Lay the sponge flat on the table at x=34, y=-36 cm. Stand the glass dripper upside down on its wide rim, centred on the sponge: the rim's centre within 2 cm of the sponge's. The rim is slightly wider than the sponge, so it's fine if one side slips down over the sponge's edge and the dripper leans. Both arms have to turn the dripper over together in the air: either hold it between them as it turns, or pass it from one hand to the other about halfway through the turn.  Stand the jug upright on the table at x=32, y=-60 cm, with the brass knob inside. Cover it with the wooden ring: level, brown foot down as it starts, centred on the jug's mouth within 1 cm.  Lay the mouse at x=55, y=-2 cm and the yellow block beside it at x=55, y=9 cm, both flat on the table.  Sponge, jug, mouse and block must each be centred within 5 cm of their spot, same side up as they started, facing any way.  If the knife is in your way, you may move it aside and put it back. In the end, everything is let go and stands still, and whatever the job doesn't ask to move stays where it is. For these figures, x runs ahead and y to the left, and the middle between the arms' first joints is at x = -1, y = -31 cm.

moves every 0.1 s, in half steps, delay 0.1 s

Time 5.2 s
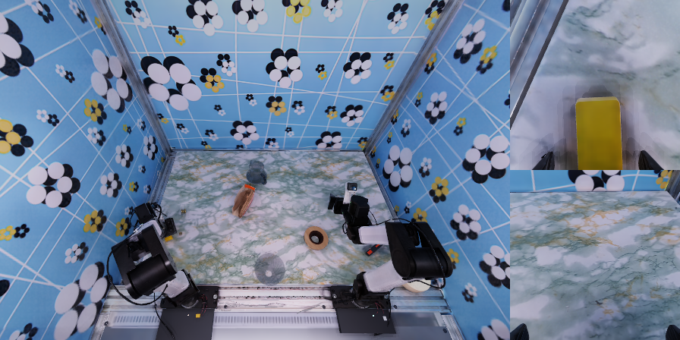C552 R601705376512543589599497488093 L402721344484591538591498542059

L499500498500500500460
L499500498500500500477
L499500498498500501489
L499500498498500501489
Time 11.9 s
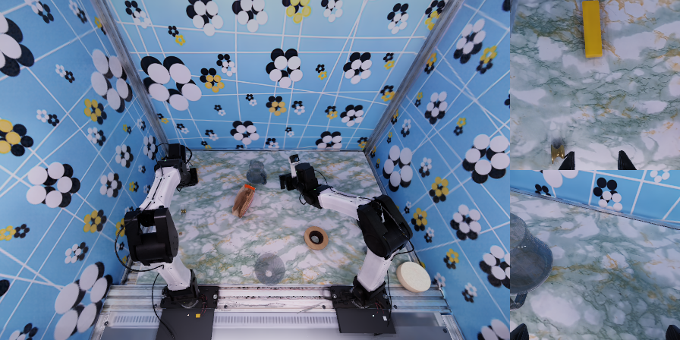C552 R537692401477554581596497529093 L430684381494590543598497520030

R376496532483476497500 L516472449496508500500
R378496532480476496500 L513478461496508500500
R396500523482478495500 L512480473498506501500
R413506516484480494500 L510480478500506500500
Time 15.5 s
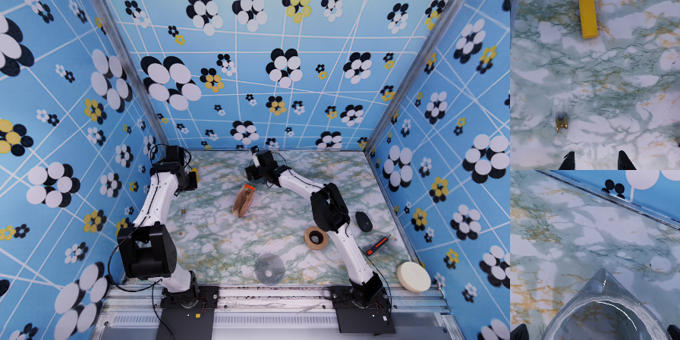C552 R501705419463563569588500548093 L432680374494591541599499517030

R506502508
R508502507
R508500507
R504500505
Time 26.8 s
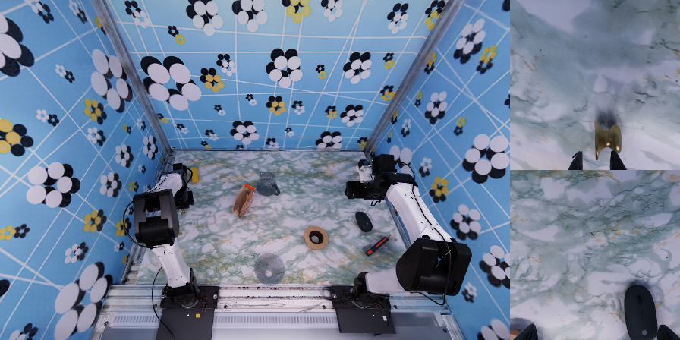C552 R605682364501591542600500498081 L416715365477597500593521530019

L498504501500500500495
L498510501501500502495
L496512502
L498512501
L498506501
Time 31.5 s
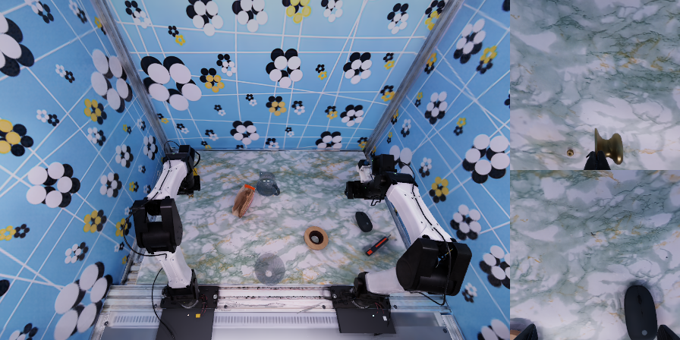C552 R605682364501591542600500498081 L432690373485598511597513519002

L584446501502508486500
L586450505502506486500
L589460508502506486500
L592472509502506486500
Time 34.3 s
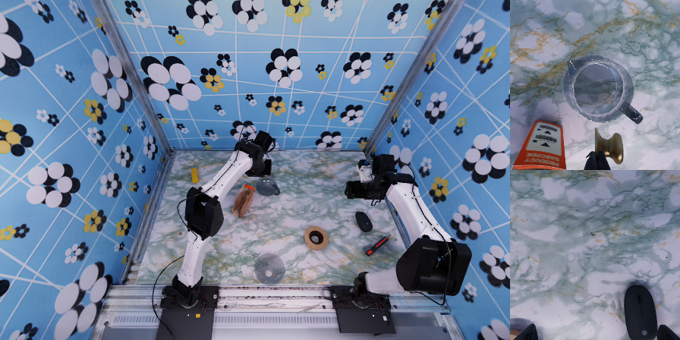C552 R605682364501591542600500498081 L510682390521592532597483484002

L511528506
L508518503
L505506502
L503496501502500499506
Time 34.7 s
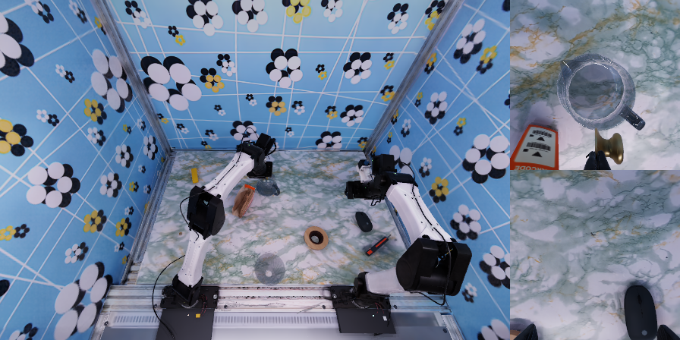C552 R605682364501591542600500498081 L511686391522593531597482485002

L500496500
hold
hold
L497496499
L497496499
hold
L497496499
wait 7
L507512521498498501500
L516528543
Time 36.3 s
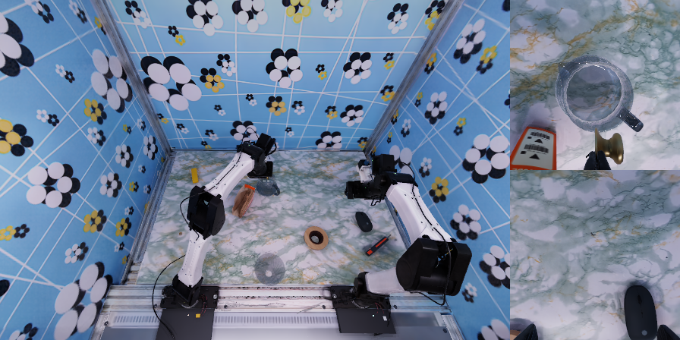C552 R605682364501591542600500498081 L511685391522593531597482485002

L518544549
L512566536495496502500
L505570515492498506500
L505560515493498503500
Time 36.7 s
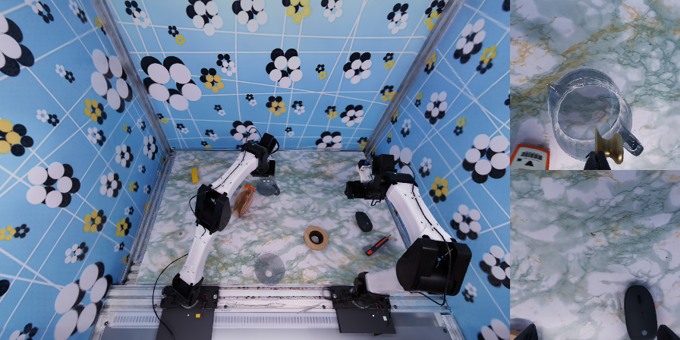C552 R605682365501591542600500498081 L514692396521593529597483485002

L508554518498498501500
L512552521
L512548521500498500500
L511550519496498502500
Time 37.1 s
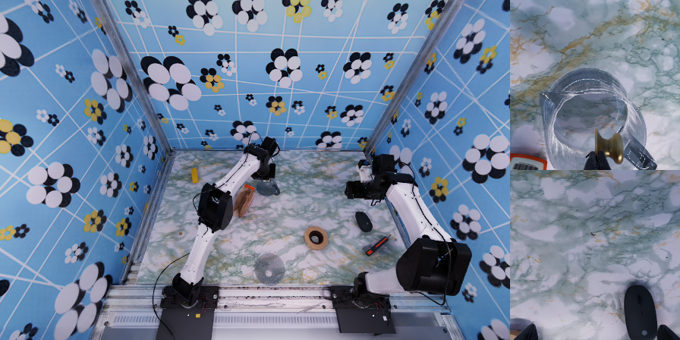C552 R605682365501591542600500498081 L515698397520594528597483485002

L511548519493498503500
L509540520493498503500
L505532515495498502500
L502532508493498503500
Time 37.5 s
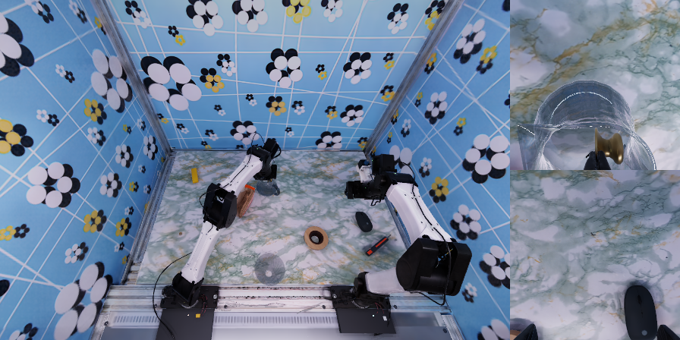C552 R605682365501591542600500498081 L517703400519594527598484485002

L502534508495498502500
L503536512
L499532507495498502500
L500522504
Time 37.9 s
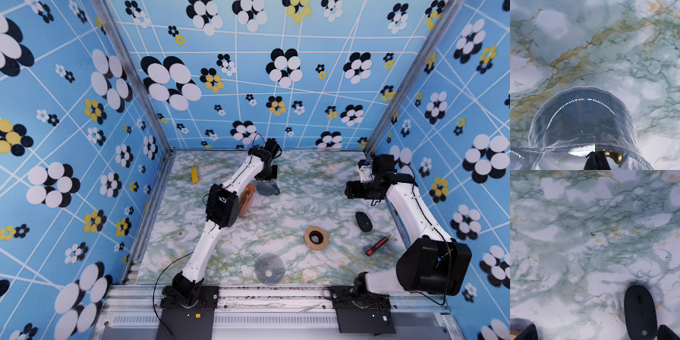C552 R605682365501591542600500498081 L518706401519595525598485485002

L497514503
L496512502
L496512502
L497514503
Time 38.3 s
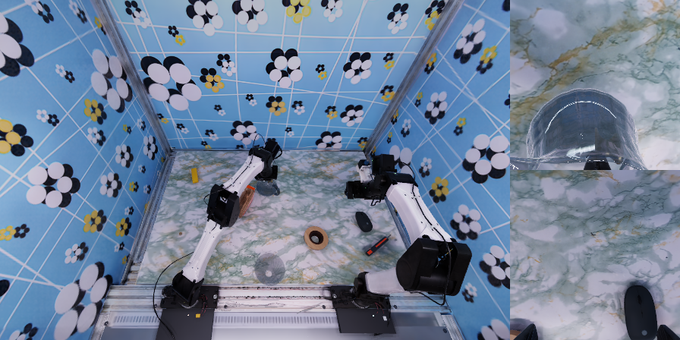C552 R605682365501591542600500498081 L518706402519595525598485485002

L496516500
L496514500
L496506502
hold
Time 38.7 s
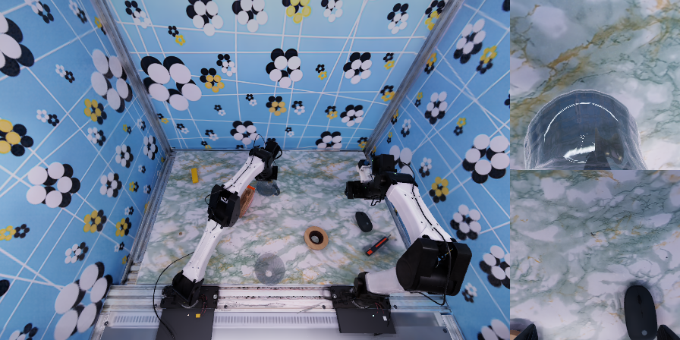C552 R605682365501591542600500498081 L518708402518595524598485486002

hold
hold
hold
hold
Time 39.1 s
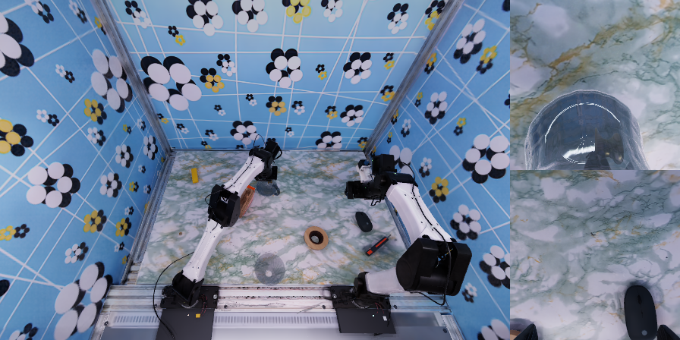C552 R605682365501591542600500498081 L518708402518595524598485487002

hold
hold
L502498499502500499514
L502498499500500500507
hold
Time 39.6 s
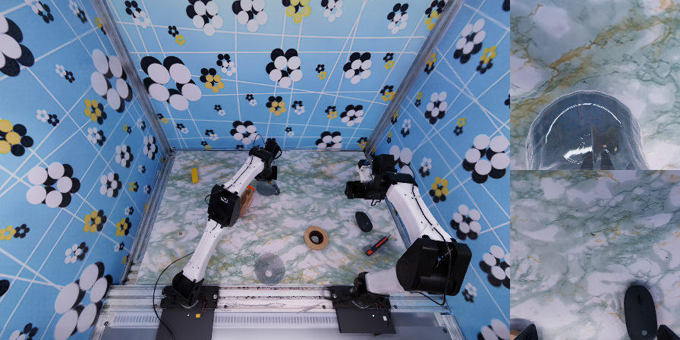C552 R605682365501591542600500498081 L518708402518595524598485487012

hold
hold
hold
hold
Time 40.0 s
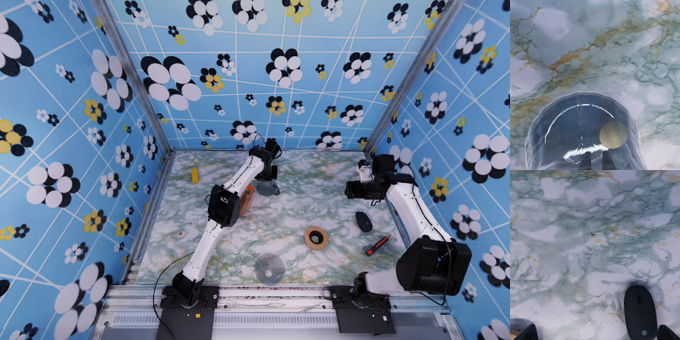C552 R605682365501591542600500498081 L518708402518595524598485487008

R525530473497496499500 L500484500504500498500
R551560448492494497500 L501466502507500497500
R571586424488492499500 L503444503511500495500
R566586419490486498500 L505418506516500491500
R552566436497482499500 L505388506521500488500
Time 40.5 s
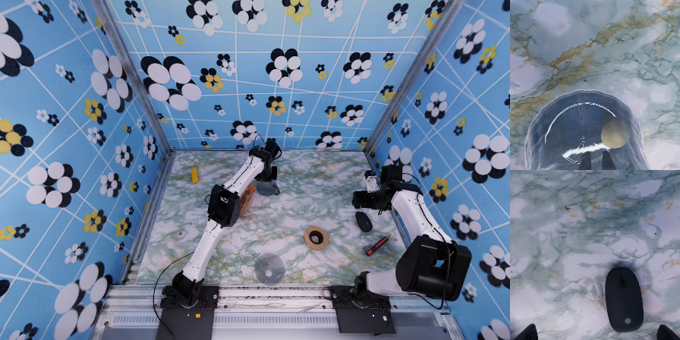C552 R617695354503594534600499495081 L517708402518596524598485487008

R540554449500478500500 L505364506525500487500
R524536467503480501500 L502348504527500483500
R513526476503482501500 L500346500527500483500
R500518487503484501500 L483366486525502488507
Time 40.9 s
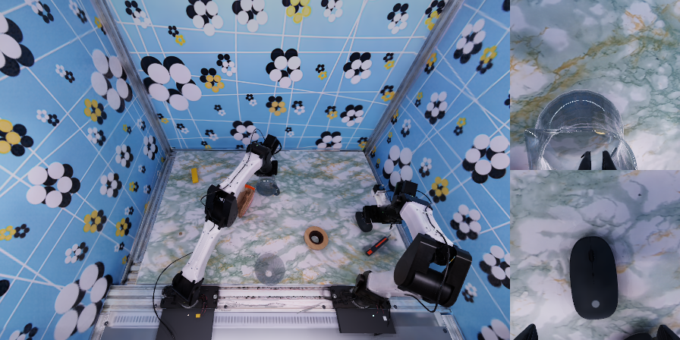C552 R625702346503595532600498499081 L518693403523592533597481485008

R493514490503488503500 L464392475521504493507
R489510490502490504500 L442420465519508498513
R485508491501492506500 L431426470522510499510
R485504491501494506500 L417434463525514502518
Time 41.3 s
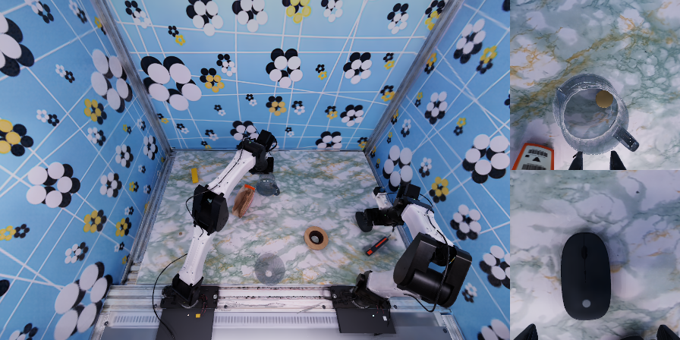C552 R626703346503594533600496503081 L509684395523591534597482485024

R483504492501496506500 L408436458526516504514
R483504492501496506500 L400438449527520505521
R483504492501496506500 L397438448527522507515
R486504493501496506500 L392444446527522510522
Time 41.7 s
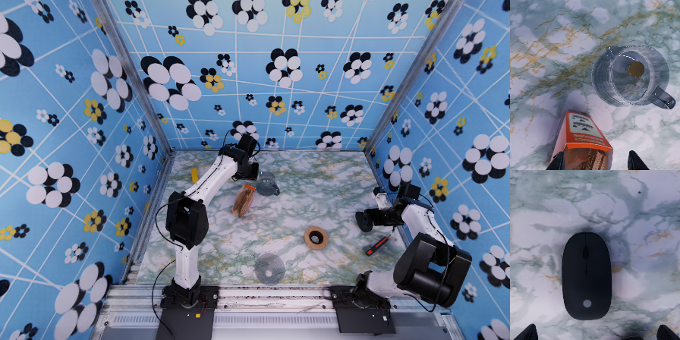C552 R626704345501594533600497504081 L491679384520591537597487479051

R491500495 L392448442525524511514
R494500496 L408456448522524510521
R497500497 L421464453519522509515
R498502496 L447472467517520508508
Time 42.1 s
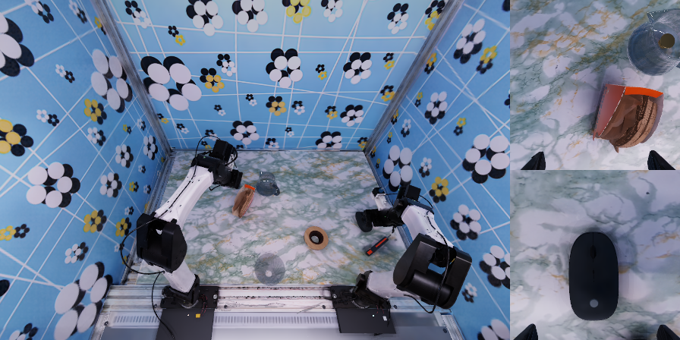C552 R625704345499594534600499505081 L473674374517589542596494473079

R498502496 L464480475513518505500
R498502496 L480484485512516503500
R498502496 L489486490510514502500
L498486495509510500500
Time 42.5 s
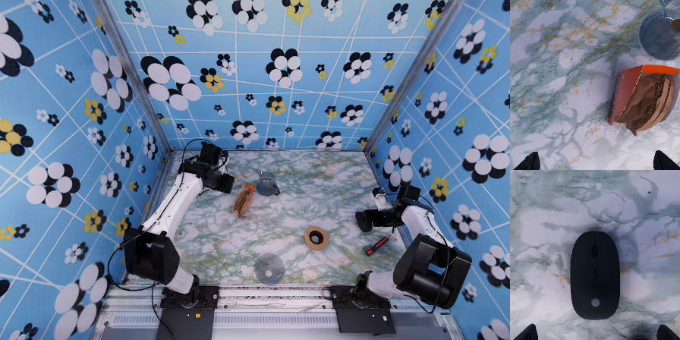C552 R624704345499594534600499505081 L468673371517589542595497469079

L501484497511508499500
L501486497510506498500
L501486497510506498500
L502484499510506498500
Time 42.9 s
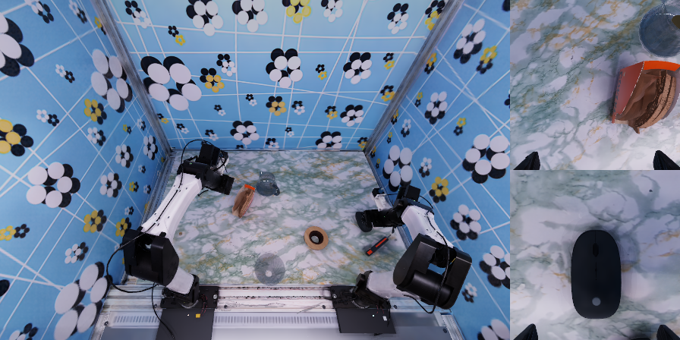C552 R624704345499594534600499505081 L468673371517589542595498467079

L503484501510506498500
L503484501508504498500
L502490504506504499500
L502496504
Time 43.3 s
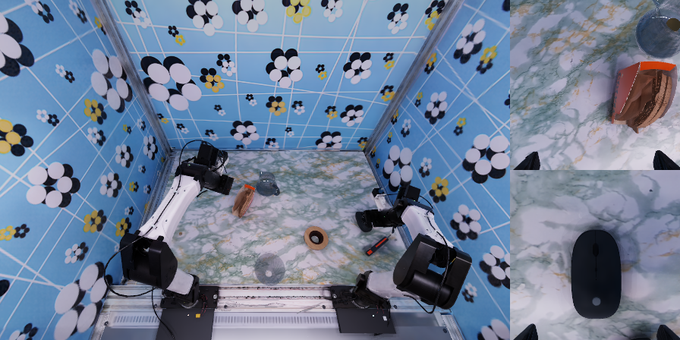C552 R624704345499594534600499505081 L468671370518587545594498465079

hold
hold
hold
hold
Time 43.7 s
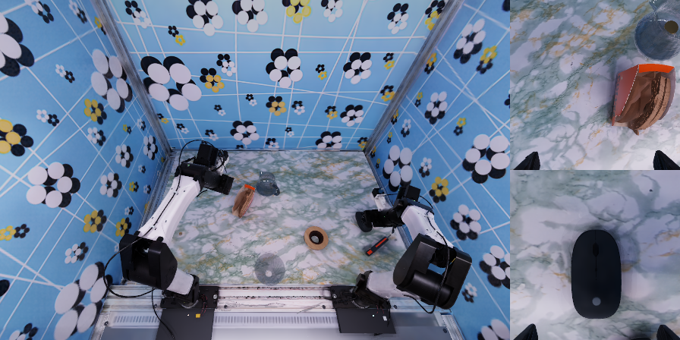C552 R624704345499594534600499505081 L468671371519587546593498465079

R498536521
R496574544497502499500
R499590547
R502590543
R513554534506506493500
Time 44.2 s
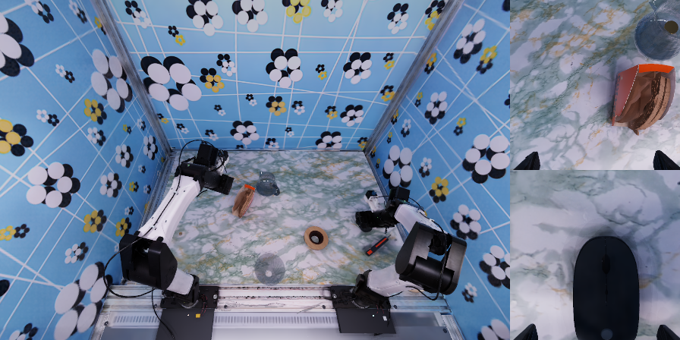C552 R622717347496596529600503505081 L468671371519587546593498465079

R516530530509504491500
R513520525507502492500
R510520517505502496500
R506518513
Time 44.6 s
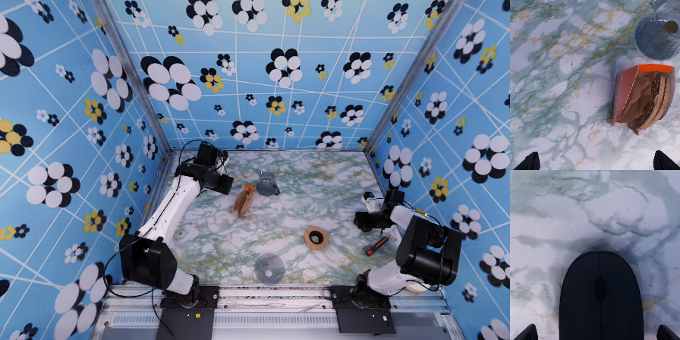C552 R623720350499595533600500504081 L468671371519587546593498465079

R504514509
R503512507
R503512507
R502512505
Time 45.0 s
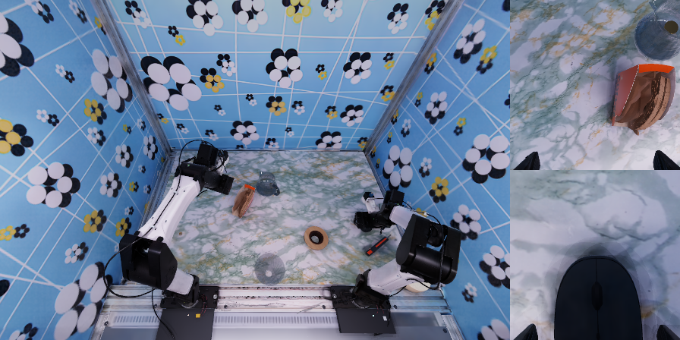C552 R624720351499594533600500504081 L468671371519587546593498465079

R502510504
R502504504
hold
hold
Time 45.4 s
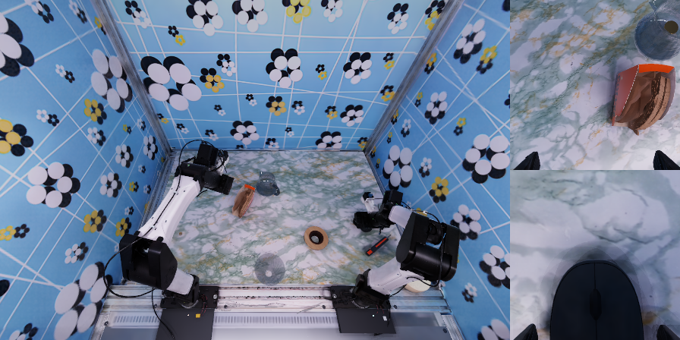C552 R624721351500594533600499503081 L468671371519587546593498465079

hold
hold
hold
R500500500500500500460
R500500500500500500460
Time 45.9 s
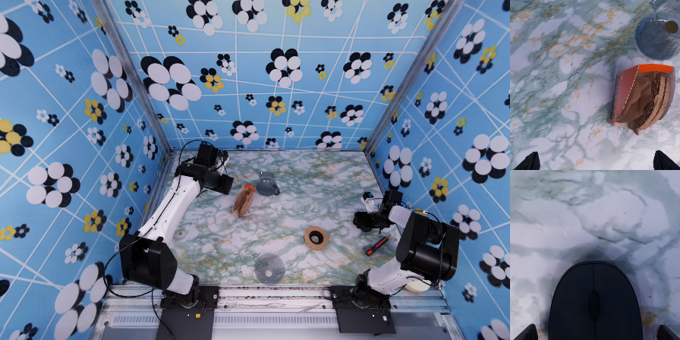C552 R624722351500595533600499503061 L468671371519587546593498465079

R500500500500500500479
R500500500500500500488
R500498500500500500488
R500500500500500500488
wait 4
R494472501
R487442501
R449434504
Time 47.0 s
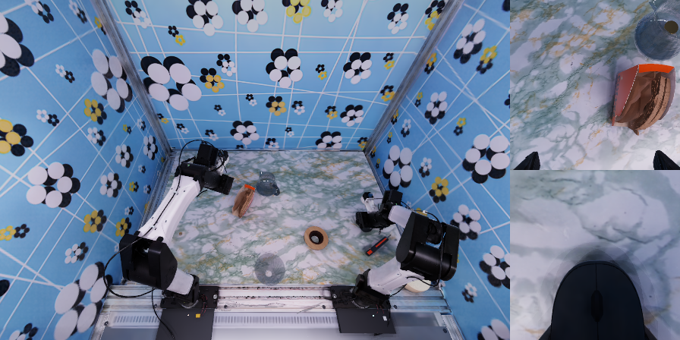C552 R623721350499595531600500504053 L468671371519587546593498465079

R417428511
R390442511
R386456506501506502490
R390466504501512502490
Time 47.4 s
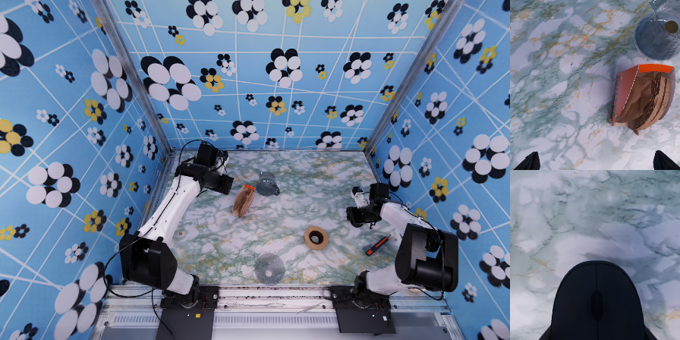C552 R606713353498595532600499510053 L468671371519587546593498465079

R391468508503514501490
R389468513504516500490
R387464519507516501490
R381466524509518500490
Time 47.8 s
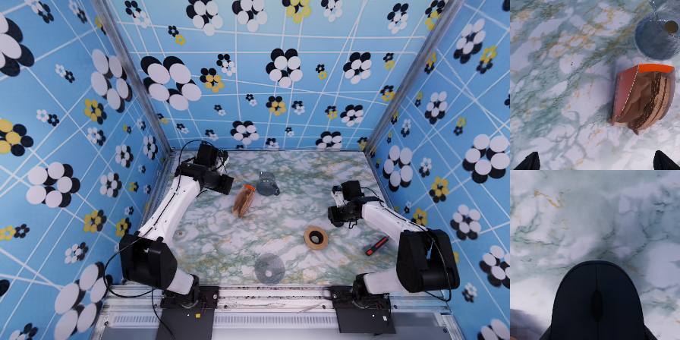C552 R584711353497595531599499512053 L468671371519587546593498465079

R377476525507518501490
R374486523503518501490
R374488523503518501490
R379490525504518500490
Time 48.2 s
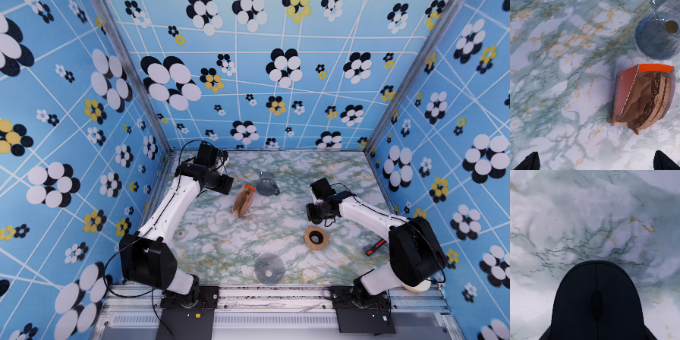C552 R561710355497595531599500511053 L468671371519587546593498465079

R381490524506516499490
R389496522506516499490
R392498523506514499490
R394502522504514498490
